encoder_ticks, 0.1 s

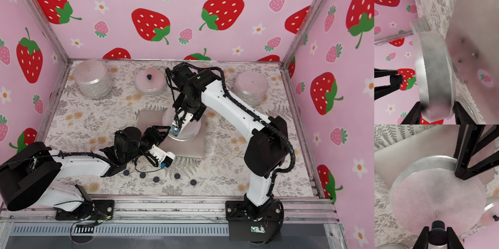R joints 40 105 99 -70 -1 -114, 308 -52 174, 18 18 -97, 44 86 24, 23. L joints -48 82 24 38 -2 105, 267 20 122, 66 -67 -34, -4 41 -91, 41. Camera -144 -49 891, 50 -1 -87, 0 -100 2
2500,3241,3178,1250,2034,756,23,1500,2982,2322,2479,2023,3239,41

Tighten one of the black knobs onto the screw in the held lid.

2494,3247,3176,1256,2025,751,16,1500,2982,2322,2479,2023,3239,30
